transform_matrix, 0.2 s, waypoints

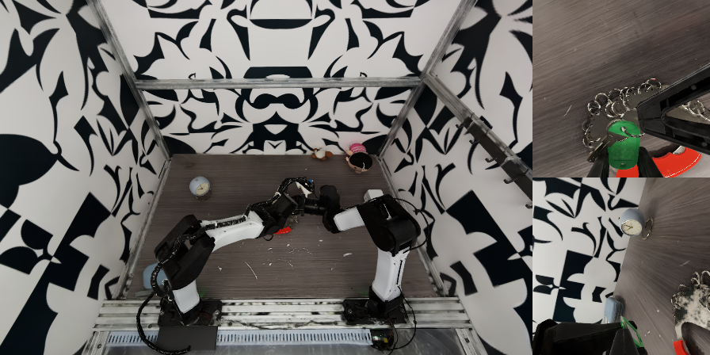R 359 -10 130, 24 96 -13, 28 -19 -94, 1. L 333 27 110, 67 -7 -74, -30 -93 -19, 20. Camera -116 62 885, 62 -1 -78, -1 -100 1
right matrix: 0.930 0.280 0.238 0.359 -0.188 -0.194 0.963 -0.010 0.315 -0.940 -0.128 0.130; gripper: 0.001
left matrix: 0.678 -0.303 0.670 0.333 -0.352 -0.934 -0.066 0.027 0.646 -0.191 -0.739 0.110; gripper: 0.020

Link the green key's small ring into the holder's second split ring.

right matrix: 0.932 0.278 0.231 0.357 -0.183 -0.188 0.965 -0.010 0.312 -0.942 -0.124 0.130; gripper: 0.000
left matrix: 0.678 -0.306 0.668 0.332 -0.354 -0.933 -0.068 0.027 0.644 -0.190 -0.741 0.109; gripper: 0.009
